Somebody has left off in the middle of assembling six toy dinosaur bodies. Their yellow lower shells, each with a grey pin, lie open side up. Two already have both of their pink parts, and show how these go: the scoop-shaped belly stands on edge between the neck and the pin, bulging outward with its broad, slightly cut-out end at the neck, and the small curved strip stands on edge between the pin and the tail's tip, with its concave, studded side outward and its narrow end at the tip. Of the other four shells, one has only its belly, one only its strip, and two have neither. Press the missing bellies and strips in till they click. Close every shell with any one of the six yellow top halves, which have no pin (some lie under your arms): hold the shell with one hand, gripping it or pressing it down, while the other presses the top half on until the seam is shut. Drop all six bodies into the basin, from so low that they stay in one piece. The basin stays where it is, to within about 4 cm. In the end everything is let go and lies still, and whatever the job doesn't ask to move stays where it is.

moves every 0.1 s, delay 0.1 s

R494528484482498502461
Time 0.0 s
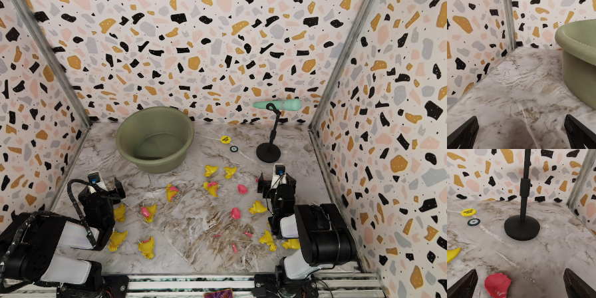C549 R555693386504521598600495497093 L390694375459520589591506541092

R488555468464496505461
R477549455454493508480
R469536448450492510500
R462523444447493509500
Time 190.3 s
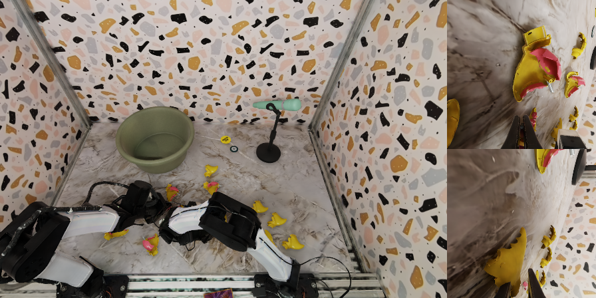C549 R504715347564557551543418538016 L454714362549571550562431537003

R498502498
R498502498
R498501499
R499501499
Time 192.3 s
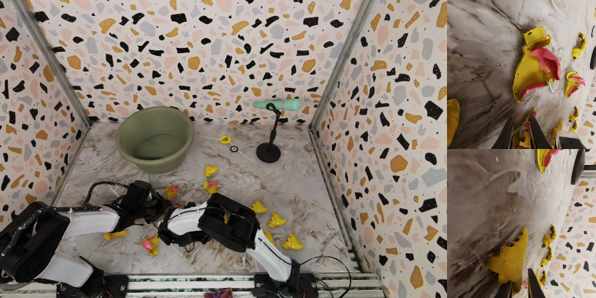C549 R504715346565556552542417537015 L454714362549571550562431537016

R493495485498502500500
R491497482495502501500
R489499480489504506500
R489500479484506512500
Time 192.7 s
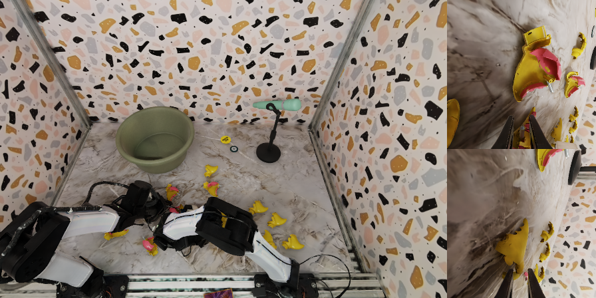C549 R501714343564556553541417537015 L454714362549571550562431537016

R489492486476508525534 L499501498499501501500
R487483493471509539534 L498501496498502501500
R487476503471505553518 L494502493496502502500
R488478509473499560500 L490503489494502503500
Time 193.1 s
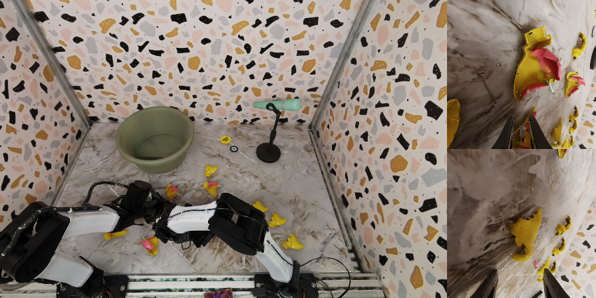C549 R500711339554577535560436547049 L453714362549572550562431537016

R494490507481491558500 L490491486494502503500
R495498506489486556500 L492479484495502502500
R493504504496487545500 L496471487497503500500
R488503506500488537500 L499468492499503499500
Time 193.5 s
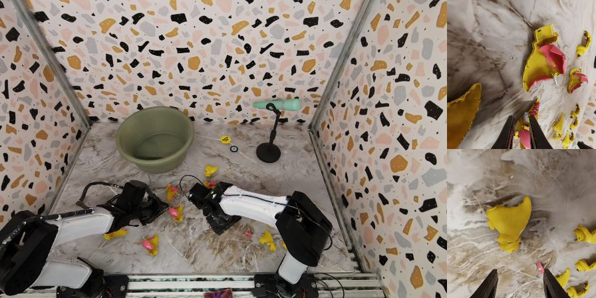C549 R510708339512598517583480553049 L450711358549574547563433540016

R477498509503490527500 L500479496
R474495510504491520500 L501490496
R475491511505494515500 L501497497498502502500
R479491510504495513500 L501496499
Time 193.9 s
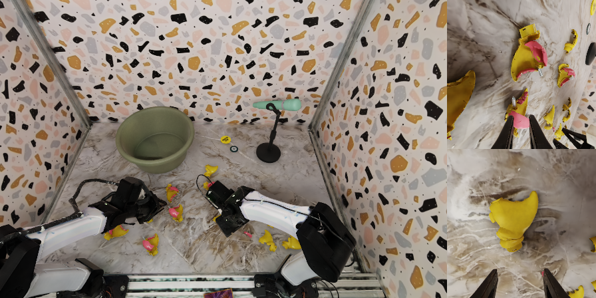C549 R510710339495599515582496557049 L450705357550573546563433539016

R482492509504496512500 L502495501
R483492509504497511500 L502494501
R485492508504498510500 L502494502
R489494507503499507500 L502496501
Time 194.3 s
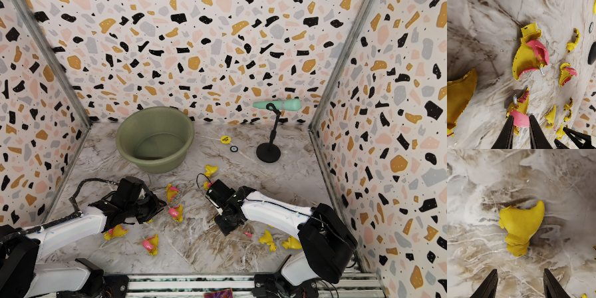C549 R508709340488598516580500559049 L450705357549574545564434539016

R493497505502499504500 L501498500
R497499503
hold
hold
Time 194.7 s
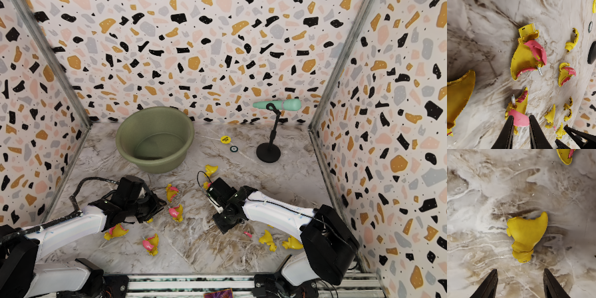C549 R505708341483597518579503561049 L450705357549574545564434539016

hold
hold
R499504503501502501500 L504498505501499495500
R497508506503503502500 L508496511502499490500
R498517505502503502500 L505507514500496488500
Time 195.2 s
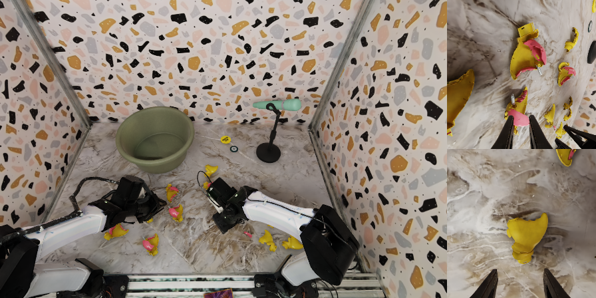C549 R505708341483597518579503561049 L451704357551573545563433538016

R500523503 L499521516497493489500
R501524502500503499500 L497530511494493492500
R501522502 L499529506494494494500
R499515503 L504519504497497495500
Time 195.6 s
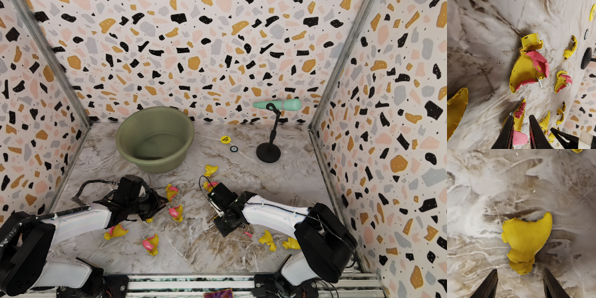C549 R506714341483597518580503560049 L451709362554571546556429543016

R500510502500502499500 L506514501498498496500
R500506502 L505512498498499498500
R500505502 L503513495
R501504502 L501512495
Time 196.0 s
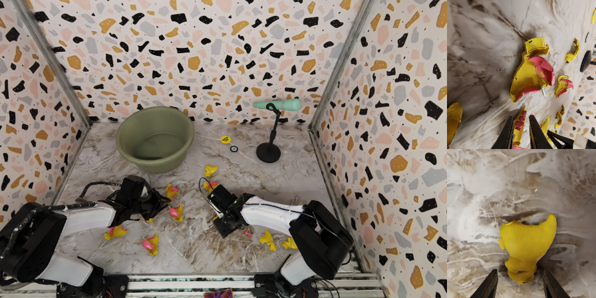C549 R506717341483597518580503560049 L452711364555569546554428544016

R501503502 L499512494497499499500
R501503501 L498512494497499500500
R501503501 L498512494497499500500
R501502501 L498512494497499500500
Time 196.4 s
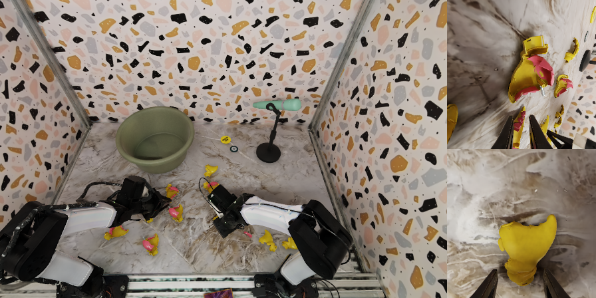C549 R506717341483597518580503560049 L453711364556569546553427544016

L498512494497499500500
L498510494497499500500
L500504497
hold
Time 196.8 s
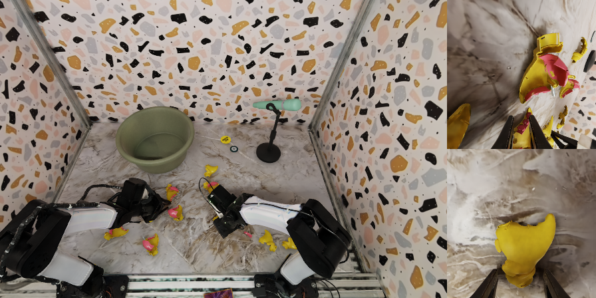C549 R506718341484597518581502559049 L452714362555570545553429546016

hold
hold
hold
hold
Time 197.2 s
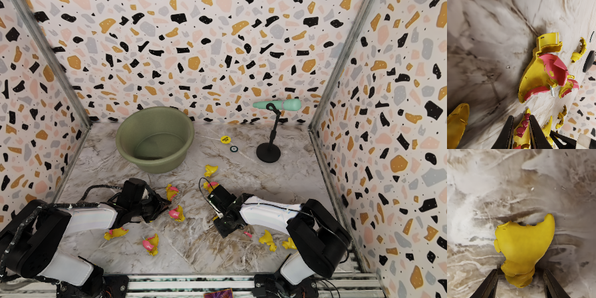C549 R506718341484597518581502559049 L452714362555570545553428546016

hold
L497502496498501501500
L496503492496502501500
L492502488493502502507
L489500485490502502507
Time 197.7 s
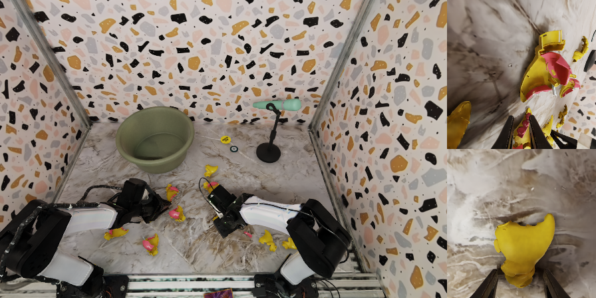C549 R506718341484597518581502559049 L452715361556571543553430547017

L488495486487501502500
L490490488484501501500
L495486493483502501500
L496485495483502501500
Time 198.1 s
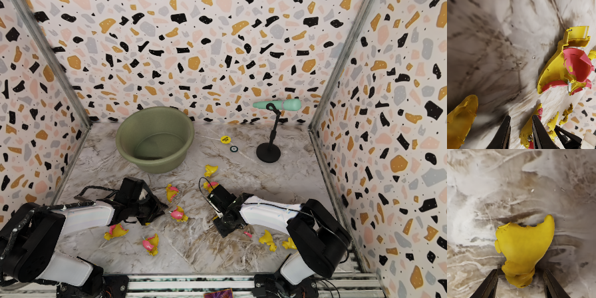C549 R506718342484597519581502559049 L450715358554576535554436555022

L496489495486502501500
L496495494487501501500
L495500492490501501500
L497499494493501501500
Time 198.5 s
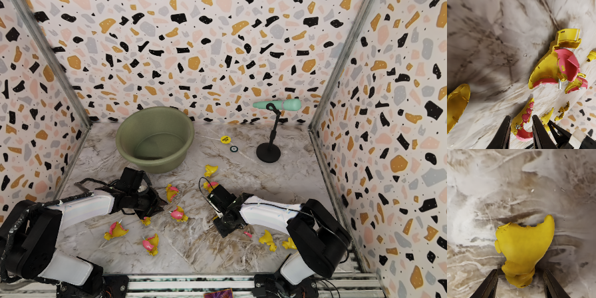C549 R506718342484597519581502559049 L449711358554580525554443562022

L497498497496501500500
L498497499
L499496500
L499496501
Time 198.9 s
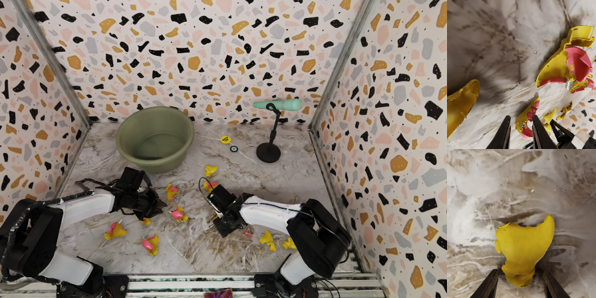C549 R506718342484597519581502559049 L449712357554581522555446564022

L499496501
L499498500
hold
hold
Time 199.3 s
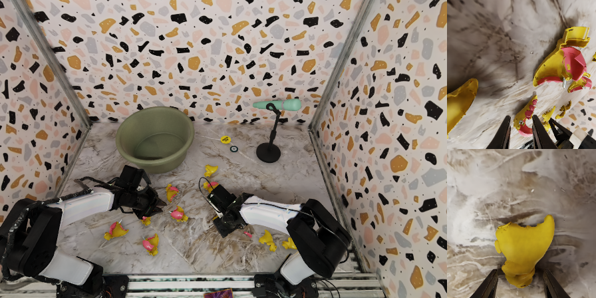C549 R506718342484597519581502559049 L449711357554581521555446564022

hold
hold
hold
L495502501500494507500
L489505500499488513500
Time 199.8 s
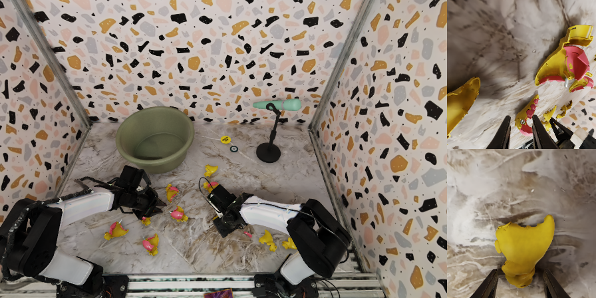C549 R506718342484597519581502559049 L449711357554582521555447564022

L492501498501484518500
L497496497504484520500
L504490500507486518500
L506488504508487515500
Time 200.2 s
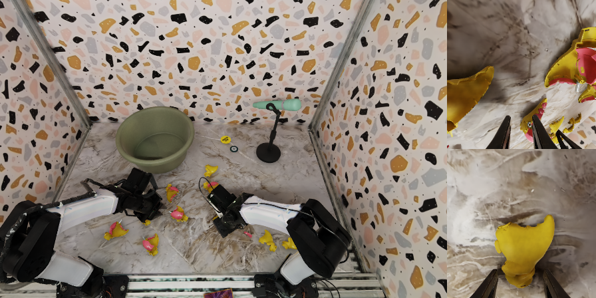C549 R506718342484597519581502559049 L449712355540588524557455569022

L503495506506489511500
L500502506505491507500
L498508505503493505500
L499512504502495504500
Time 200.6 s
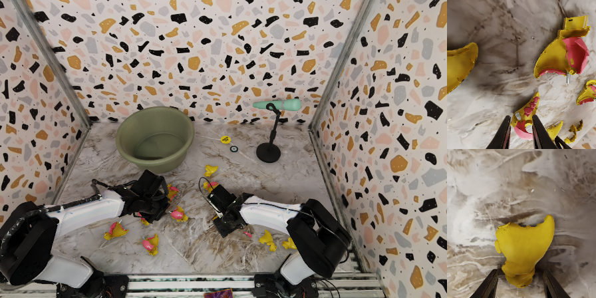C549 R506718342484597519581502559049 L453710355532590530558457569022

L499511503501496504500
L499509501501497503500
L498506501502497503500
L498504502503497502500
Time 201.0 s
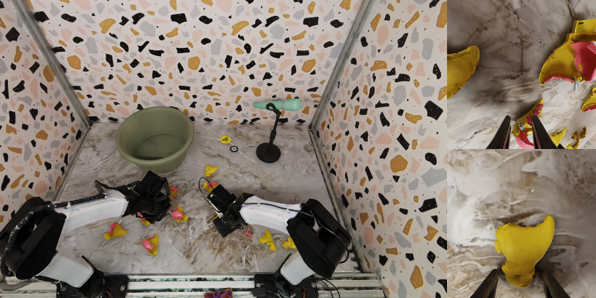C549 R506718342484597519581502559049 L453713355529591529557459571022

L497503502502497502500
L496504501502497503500
L496504500502497503500
L496504500502497503500
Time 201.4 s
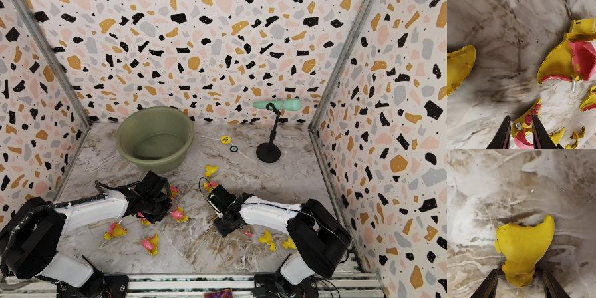C549 R506718342484597519581502559049 L454713356529591530557458571022

L496504500501498502500
L496504499
L497503499
L498502499
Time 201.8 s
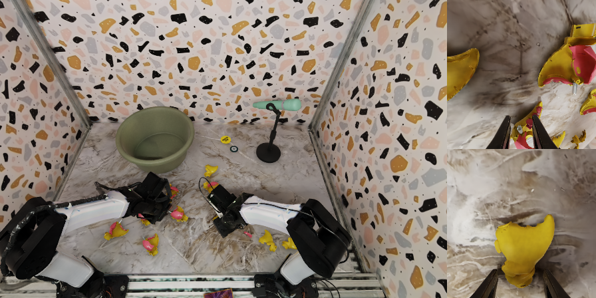C549 R506718342484597519581502559049 L453713356527591532556458571022

hold
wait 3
R500501500
hold
R500501500500500500460 L501500500500500500478
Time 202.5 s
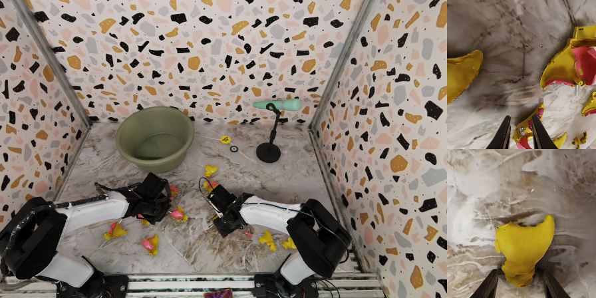C549 R506718342484597519581502559049 L453714356527591532556458571022

R500501500500500500460 L501500500500500500478
R500501500500500500470 L501500500500500500493
R500501500500500500471
R500501500500500500471
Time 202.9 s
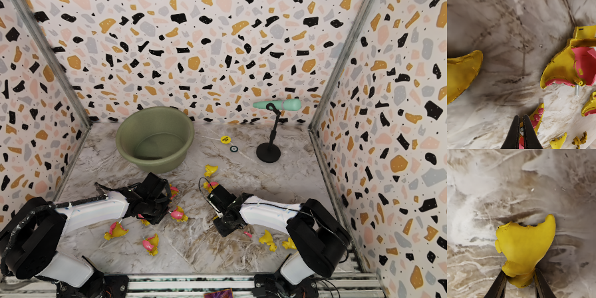C549 R506718341484597518581502559030 L453714356527591532556458571004

hold
R502499498499501499490 L499498497498501501497
R505496495497501498490 L497496494497502502498
R502489495497504500490 L500488494498506501498
R498481496497506502490 L504480493498510501498
R481472497497513510490 L514477495500522500498
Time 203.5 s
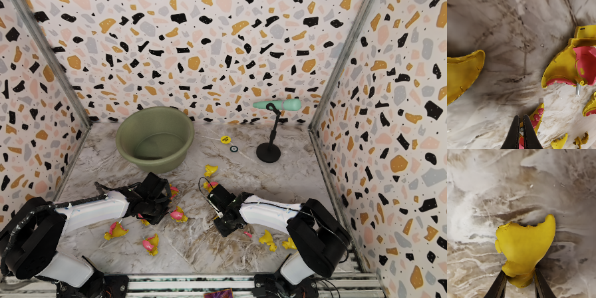C549 R507717341486598517582502557030 L452713355526592530558460571004

R467466498497519516490 L524475499502531498497
R447462494494523522490 L531483503503537496498
R433462491491526526490 L534494505503540496497
R431468490489524525490 L526507502501532498498
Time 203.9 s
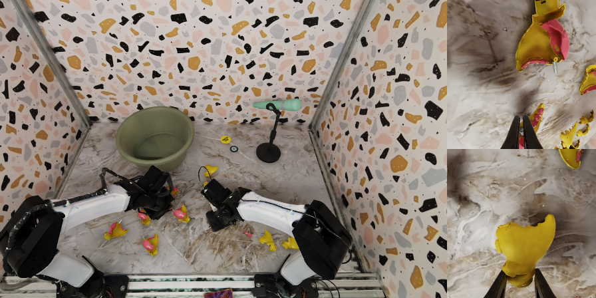C549 R496707341474595518589516544030 L458709356533591525573458554004

R434477493488522523490 L519511500500524498498
R450492497490516517490 L512508499501515498497
R462501501493512512490 L509504500501510497497
R475505502496507508490 L506501500501506498497
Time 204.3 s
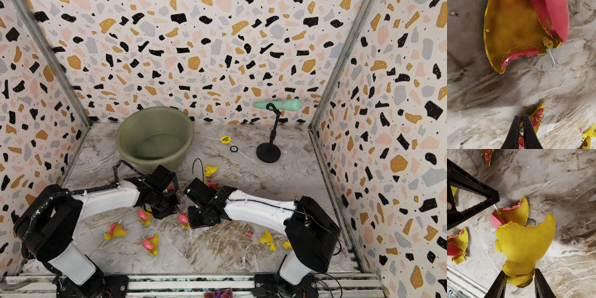C549 R478703339461591515590535525030 L462714355537592516583460538004

R482504503498504505490 L504500499500504498498
R486498503500502505490 L503500498499504499498
R489495502501501505490 L503500498499503499497
R490493502502500504490 L503500498499503499497
